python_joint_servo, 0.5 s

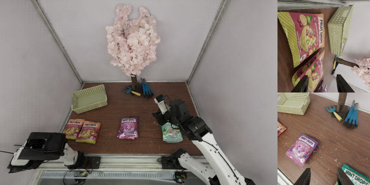R joints 31 50 69 -58 -4 1, 210 -164 296, 62 46 -63, 55 -83 -6, 44. L joints 97 82 41 -75 57 26, 124 462 111, 86 -12 -49, 49 -1 87, 46. Camera -125 -71 871, 65 2 -76, 1 -100 -2
right.servo_j([0.548, 0.864, 1.199, -1.014, -0.069, 0.017])
right.gripper.move(0.044)
left.servo_j([1.697, 1.438, 0.722, -1.303, 0.999, 0.457])
left.gripper.move(0.046)

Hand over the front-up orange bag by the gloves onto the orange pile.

right.servo_j([0.543, 0.876, 1.220, -1.057, -0.032, -0.020])
left.servo_j([1.746, 1.507, 0.674, -1.233, 1.089, 0.534])
